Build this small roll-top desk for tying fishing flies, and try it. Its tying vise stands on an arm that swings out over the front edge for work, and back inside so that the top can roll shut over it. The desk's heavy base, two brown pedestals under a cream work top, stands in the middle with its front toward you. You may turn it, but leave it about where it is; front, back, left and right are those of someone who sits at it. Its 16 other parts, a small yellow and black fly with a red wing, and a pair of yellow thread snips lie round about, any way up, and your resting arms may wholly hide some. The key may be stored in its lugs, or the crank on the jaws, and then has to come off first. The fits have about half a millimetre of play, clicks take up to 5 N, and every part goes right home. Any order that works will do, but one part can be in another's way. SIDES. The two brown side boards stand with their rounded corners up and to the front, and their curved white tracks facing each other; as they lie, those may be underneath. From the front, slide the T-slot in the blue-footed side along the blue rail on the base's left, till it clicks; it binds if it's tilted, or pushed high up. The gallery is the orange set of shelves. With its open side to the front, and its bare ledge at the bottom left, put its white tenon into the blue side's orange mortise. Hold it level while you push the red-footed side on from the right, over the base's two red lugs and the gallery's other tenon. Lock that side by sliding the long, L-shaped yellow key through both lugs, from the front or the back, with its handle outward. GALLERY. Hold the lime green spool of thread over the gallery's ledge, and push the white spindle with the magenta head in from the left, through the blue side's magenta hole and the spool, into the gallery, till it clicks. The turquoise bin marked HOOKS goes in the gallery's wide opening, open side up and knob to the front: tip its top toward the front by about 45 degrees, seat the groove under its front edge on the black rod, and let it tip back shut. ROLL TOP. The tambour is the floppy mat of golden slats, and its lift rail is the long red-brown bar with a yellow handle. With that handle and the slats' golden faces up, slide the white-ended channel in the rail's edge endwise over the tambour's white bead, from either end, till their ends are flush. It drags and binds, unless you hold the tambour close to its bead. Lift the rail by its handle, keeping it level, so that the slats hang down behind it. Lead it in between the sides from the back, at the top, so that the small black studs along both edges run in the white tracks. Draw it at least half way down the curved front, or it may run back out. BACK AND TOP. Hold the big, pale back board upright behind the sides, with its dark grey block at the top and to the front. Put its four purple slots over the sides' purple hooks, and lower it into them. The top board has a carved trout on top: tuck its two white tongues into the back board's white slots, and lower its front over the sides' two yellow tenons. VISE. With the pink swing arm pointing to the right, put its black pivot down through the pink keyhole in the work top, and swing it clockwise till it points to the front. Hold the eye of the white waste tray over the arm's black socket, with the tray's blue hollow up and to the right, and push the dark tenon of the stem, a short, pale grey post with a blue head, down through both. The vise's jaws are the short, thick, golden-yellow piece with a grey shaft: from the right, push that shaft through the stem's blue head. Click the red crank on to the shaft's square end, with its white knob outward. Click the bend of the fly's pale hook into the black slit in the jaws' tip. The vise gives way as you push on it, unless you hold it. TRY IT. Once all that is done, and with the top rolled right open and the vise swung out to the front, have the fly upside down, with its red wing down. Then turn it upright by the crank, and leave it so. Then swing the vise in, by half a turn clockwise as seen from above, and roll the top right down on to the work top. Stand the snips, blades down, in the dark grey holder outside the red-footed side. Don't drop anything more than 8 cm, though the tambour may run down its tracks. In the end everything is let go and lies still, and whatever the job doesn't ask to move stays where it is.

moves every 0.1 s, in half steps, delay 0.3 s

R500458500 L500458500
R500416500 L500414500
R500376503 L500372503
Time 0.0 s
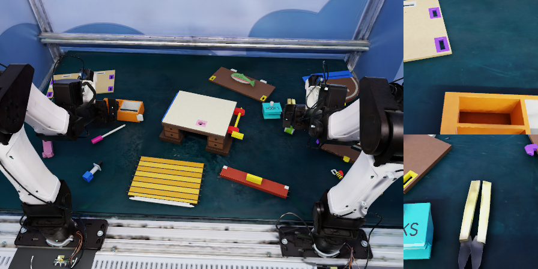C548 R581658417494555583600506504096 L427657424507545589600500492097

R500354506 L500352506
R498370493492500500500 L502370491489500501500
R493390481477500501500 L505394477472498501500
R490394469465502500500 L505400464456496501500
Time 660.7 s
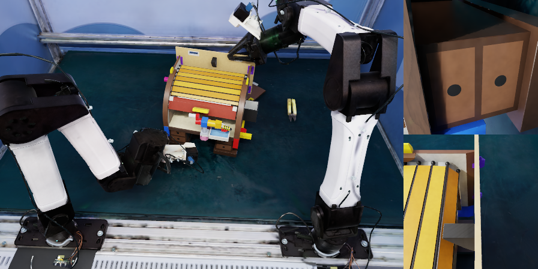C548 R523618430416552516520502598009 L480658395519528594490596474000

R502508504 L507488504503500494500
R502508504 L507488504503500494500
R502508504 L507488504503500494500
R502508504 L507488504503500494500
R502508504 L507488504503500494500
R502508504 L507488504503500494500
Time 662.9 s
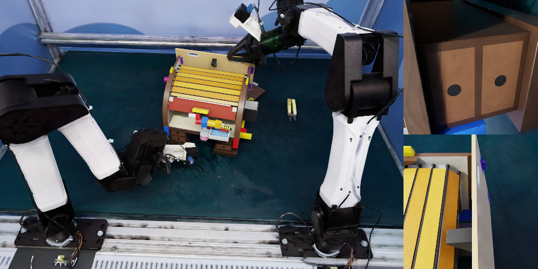C548 R523618430415549517521502598006 L480658395519528594490596473000

R502500504 L507488504503500494500
R502500504 L507488504503500494500
R502500504 L507488504503500494500
R502500504 L507488504503500494500
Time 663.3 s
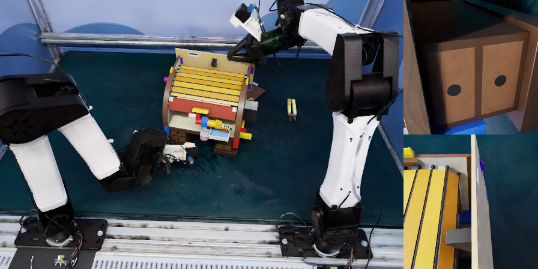C548 R523618430414549517521502598006 L480658395519528594490596473000

R502500504 L507488504504500493500
R502500504 L507488504503500494500
R502500504 L507488504503500494500
R502500504 L507488504504500493500
R500500506501500499504 L507488504503500494500
R502502507 L507488504503500494500
R502502510 L507488504503500494500
R502504510 L507488504503500494500
R502504510 L507488504503500494500
R502504510 L507488504503500494500
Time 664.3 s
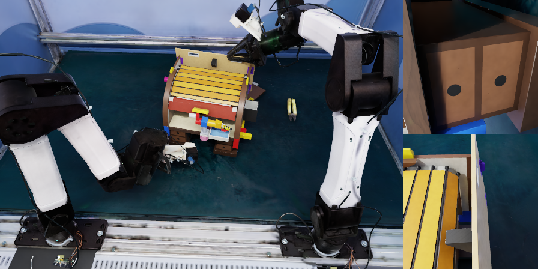C548 R523618430414549517521502598005 L480658395519528594490596473000

R502504510 L507488504503500494500
R502504510 L507488504503500494500
R502504510 L507488504503500494500
R502504507 L507488504503500494500
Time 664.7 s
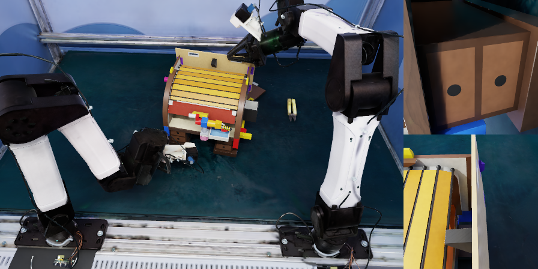C548 R523618430414549517521502598005 L480658395519528594490596473000

R500502506 L507488504503500494500
R500502506 L507488504503500494500
R502502504 L507488504503500494500
R502502504 L507488504503500494500
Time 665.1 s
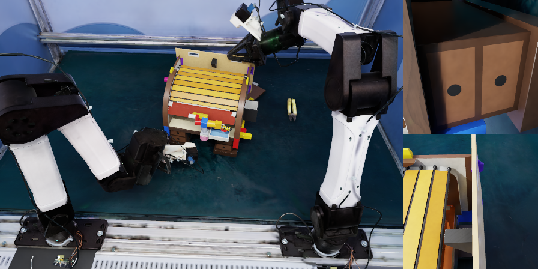C548 R523618430414549517521503598005 L479658395519528594490596474000

R502502504 L507488504503500494500
R502502504 L507488504503500494500
R502502504 L507488504503500494500
R502502504 L507488504503500494500
R502502504 L507488504503500494500
R500502503 L507488504503500494500
R500502503 L507488504503500494500
R500500503501500499490 L507488504503500494500
R500498503 L507488504503500494500
R500496503 L507488504503500494500
R500494503 L507488504503500494500
R501494501 L507488504503500494500
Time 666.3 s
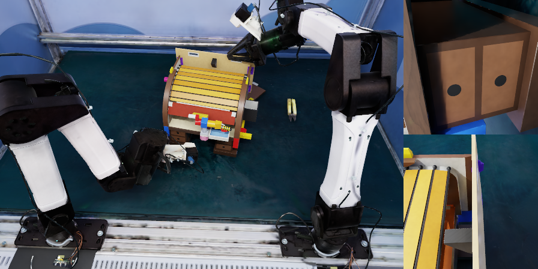C548 R523618430414549517521503598005 L479658395519528594490596474000

R501494501 L509488502504500493500
R501496501 L507488504503500494500
R501494501 L507488504503500494500
R501496501 L507488504504500493500
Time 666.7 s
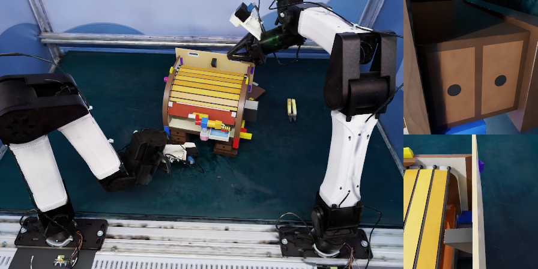C548 R523618431414549516520502598004 L480657395519528594490596474000

R501496501 L507488504504500493500
R501494501 L507488504504500493500
R500496500 L509488502503500494500
R500496500 L507488504503500494500
R501496501 L507488504503500494500
R501496501 L507488504503500494500
R501496501 L509488502503500494500
R500496500 L507488504503500494500
R500494500 L507488504503500494500
R499492499501500501496 L507488504504500493500
R497488497503498503496 L507488504504500493500
R496488496 L507488504504500493500
R494484495502498504496 L509488502503500494500
R494482495503496506496 L507488501503500494500
R493480493503496506496 L506488503503500494500
R491478492502494507496 L506488503503500494500
R491478492502494507496 L507488504503500494500
R491482492502494507496 L507488504503500494500
R491484489500494508497 L507488501503500494500
R491484489500494508497 L507488501504500493500
R491484489500494508497 L507488504504500493500
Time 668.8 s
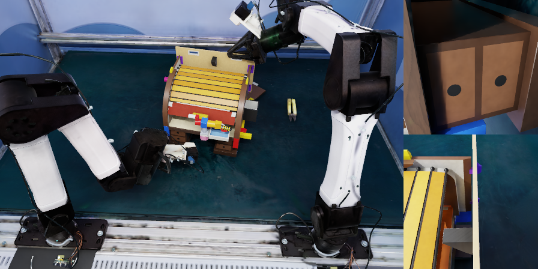C548 R523617431415549517520501598004 L480658395519528594490596474000

R491484489500494508497 L507488504503500494500
R491484489502494507497 L509488502504500493500
R491486489502494507497 L507488501503502494500
R492486490502494507497 L507488501503500494500
R492486490502494507497 L506488503503500494500
R492486490500496506497 L506488503503500494500
R492486490500496506497 L507488501504500493500
R492486490500496506497 L506488503503500494500
R492486490500496506497 L506488503503500494500
R492486490500496506497 L509488502503500494500
R492488490500496506497 L509488502504500493500
R492488490500496506497 L506488503503500494500
R492488490500496506497 L506488503503500494500
R494488492500496506497 L507488501503500494500
R494488492500496506497 L507488501503500494500
R493488493500496506497 L506488503503500494500
R493488493500496506497 L506488503503500494500
R494488492500496506497 L506488503503500494500
R493488493500496506497 L507488501503500494500
R493488493500496506497 L509488502504500493500
R495492493497496506497 L506488503503500494500
R495496493494498503497 L506488503503500494500
R497500492492498503497 L506488503503500494500
R498502493489498503497 L506488503503500494500
R498506493487498502497 L506488503503500494500
R500510492485498502497 L506488503504500493500
R500510492485498502497 L509488502504500493500
R498510493485498502497 L509488502504500493500
R500510494485500502497 L506488503503500494500
R500510494485500502497 L506488503503500494500
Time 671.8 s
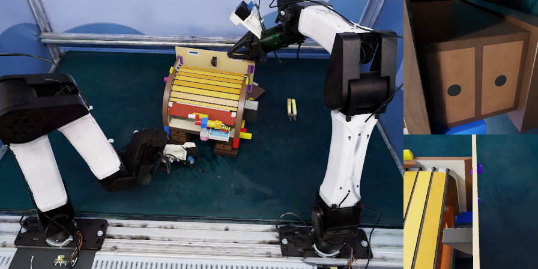C548 R523617431414549517520501598004 L480658395519528594490596474000

R500510494485500502497 L507488501504500493500
R500510494485500502497 L506488503503500494500
R500510494485500502497 L506488503503500494500
R500508494486500501497 L507488501504500493500
R500508494489500501497 L507488501503500494500
R500508494492500500497 L507488504504500493500
R500508494 L506488503503500494500
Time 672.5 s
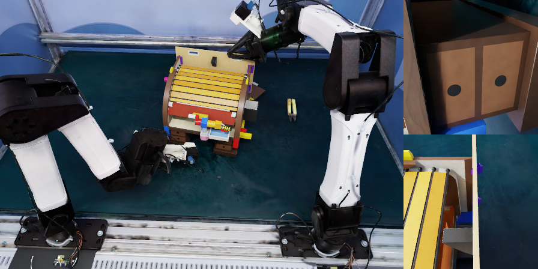C548 R523617431414549516520503598004 L480658395519528594490596474000

R500506494 L507488501503500494500
R500506494 L507488501504500493500
R500506494 L506488503503500494500
R500506494 L506488503503500494500
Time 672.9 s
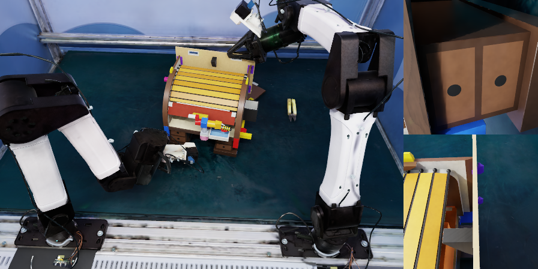C548 R523617431414549515520506598004 L480658395519528594490596474000

R498506496 L507488501504500493500
R498506496 L506488503504500493500
R498506496 L506488503503500494500
R498506496 L506488503503500494500
R498510493494498500497 L507488501503500494500
R495514490492498500497 L507488501504500493500
R497516492490498499497 L507488504504500493500
R497520492490498499497 L506488503504500493500
R497524492490498499497 L507488501503500494500
R498528493491500498497 L507488501504502493500
R498532493491500498497 L506488503504500493500
R498536493490500496497 L506488503503500494500
R498536493490500496497 L507488501503500494500
R498536493490500496497 L506488503504500493500
R498536493490500496497 L506488503503500494500
R498536493490500496497 L507488501503500494500
R498536493490500496497 L507488501503500494500
R498534493490500496497 L506488503503500494500
R498530493491500495497 L506488503503500494500
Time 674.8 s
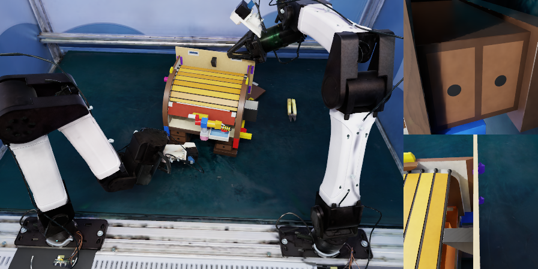C548 R523617431414549514520506598004 L480658395519528594490596474000

R498526493491500495497 L507488501503500494500
R498526493491500495497 L509488502504500493500
R498526493491500495497 L506488503504500493500
R500524494491500495497 L506488503504500493500
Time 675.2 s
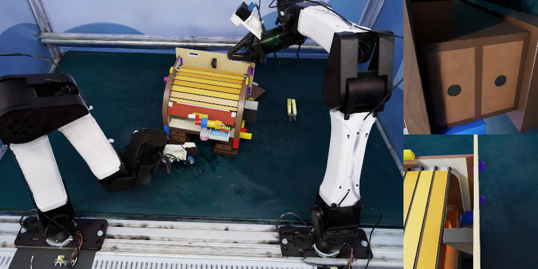C548 R523618431414548514520507598004 L480658395519528594490596474000

R500522494491500495497 L506488503503500494500
R500522494493500496497 L507488501503500494500
R500518494493500496497 L507488501504500493500
R500516494493502496497 L506488503503500494500
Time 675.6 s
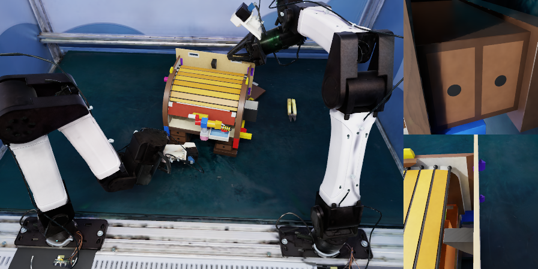C548 R523619431414548514519507598004 L480658395519528594490596474000

R500514494493502496497 L506488503503500494500
R500514494493502496497 L506488503503500494500
R500514494493502496497 L506488503504500493500
R500514494493502496497 L506488503503500494500
R500514494493502496497 L506488503504500493500
R500514494493502496497 L506488503504500493500
R500514494493502496497 L507488501504500493500
R500514494493502496497 L506488503503500494500
R500514494493502496497 L506488503503500494500
R500512494494500497517 L504490493
R500510497494500497517 L502492486501502496500
R500508500498500496512 L500492479
R503508511505502494500 L499492480
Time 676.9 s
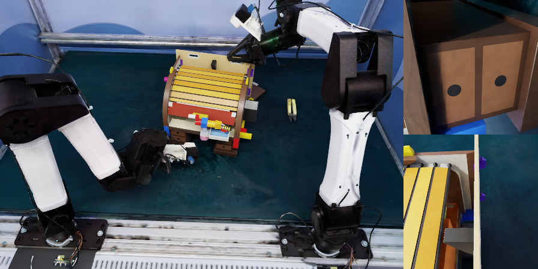C548 R523619430413548513519508598007 L480658395519528594490596474000

R504506514508502494500 L495496476500500497500
R504506514508502494500 L487504472
R504504514508502494500 L481508470497498506500
R504502514510502495500 L474512469496496507500
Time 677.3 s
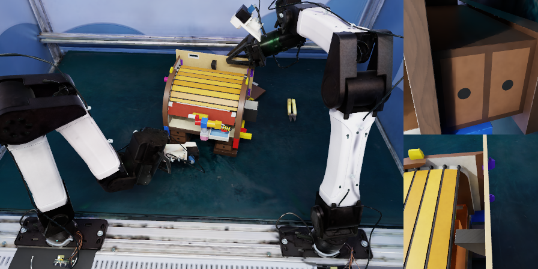C548 R522619429412547510518512598020 L481656394521527594491596475000

R504502514510502495500 L470518473496494510500
R504502514510502495500 L468524476495494512500
R504502514510502495500 L468526479495496512500
R502502515510502495500 L468526479495496512500
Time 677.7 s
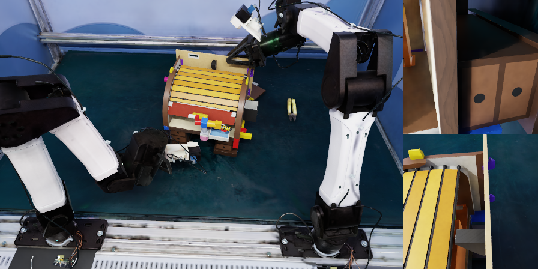C548 R522619429412547510518512598020 L482654393523525594494597476000

R504502514510502495500 L469524480495496512500
R505502515510502495500 L469524480495496512500
R505502515510502495500 L477520484495496509500
R505504515510502495500 L484512491497498506500
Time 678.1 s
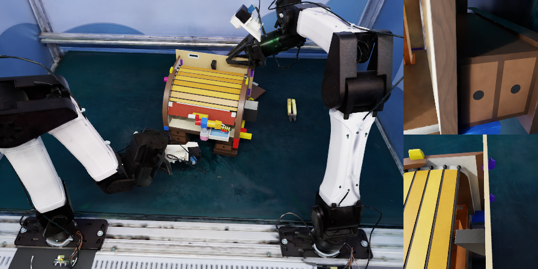C548 R522619429412547510518512598020 L482654392522525594493597475000

R504504514510502495500 L493504496
R504502514510502495500
R504502514510502495500
R505504515510502495500
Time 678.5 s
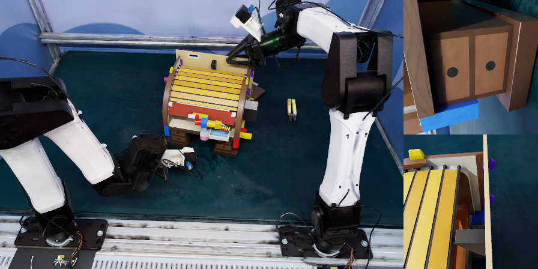C548 R522619429412547510518512598020 L479657390519528594490596473000

R505504515510502495500
R505502515510502495500
R527490511510502495509
R550478507510502495509
R573464506511504494505
R592454508512506492500
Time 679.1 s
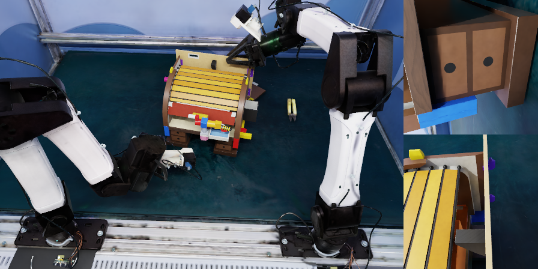C548 R522619429412547510518512598022 L478657390519528594489596473000

R594452536515510489500
R591454569516514488500
R573468574522514485500
R563504595527518479500
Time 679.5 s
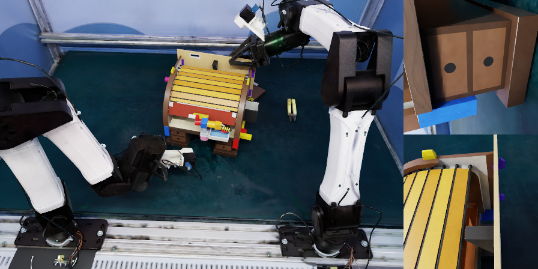C548 R525617427411545505514517598030 L478657390519528594489596473000

R562528604530524473500
R563536627535530470500
R562522616539528468500
R566530621543532464500
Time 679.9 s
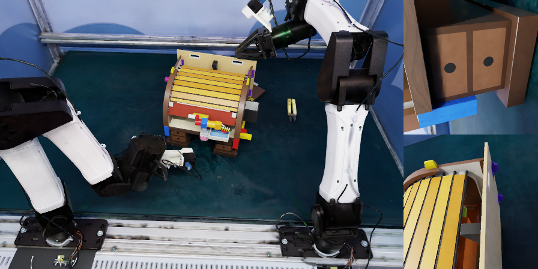C548 R528615430410543501514526595030 L478657390519528594489596473000

R570548634549536458500
R572548632552534458500
R572542629557530457500
R574540629563528454500
